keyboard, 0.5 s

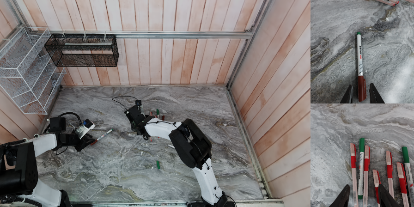R -77 822 561, -8 72 69, 99 -1 13, 45. L -327 832 451, 53 73 44, 66 -3 -75, 26. Camera 878, 0 77 64, 100 0 0

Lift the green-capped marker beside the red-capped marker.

L> r1
